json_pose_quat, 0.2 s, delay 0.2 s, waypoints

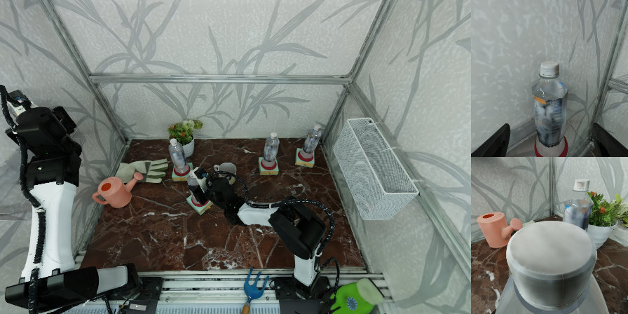R 346 103 175, 62 76 -20, 77 -64 0, 52. L 335 494 510, 62 79 -1, 79 -62 -1, 84. Camera -114 -55 896, 63 -1 -77, 0 -100 1
{"right": {"position": [0.346, 0.103, 0.175], "rotation": [0.268, -0.700, -0.332, -0.572], "gripper": 0.052}, "left": {"position": [0.335, 0.494, 0.510], "rotation": [0.311, -0.639, -0.308, -0.632], "gripper": 0.084}}

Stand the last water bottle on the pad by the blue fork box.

{"right": {"position": [0.346, 0.103, 0.171], "rotation": [0.264, -0.704, -0.332, -0.569], "gripper": 0.095}, "left": {"rotation": [0.308, -0.639, -0.306, -0.635], "gripper": 0.085}}
